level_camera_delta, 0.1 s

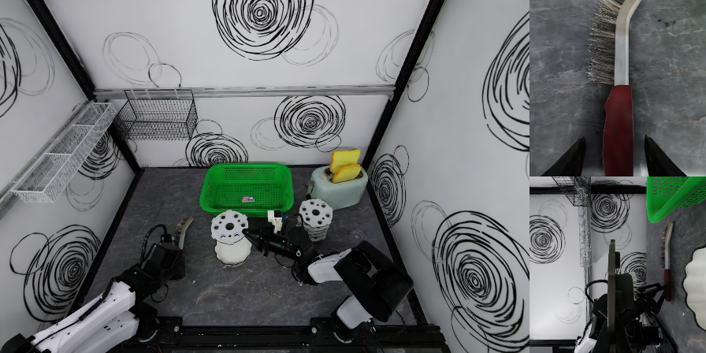R -68 698 389, -93 -1 36, -2 100 -1, 6. L -335 849 349, -7 81 58, 99 0 11, 56. Camera 882, -1 74 67, 100 1 0

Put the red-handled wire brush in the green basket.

R500500500500500500494 L506508507501503498499
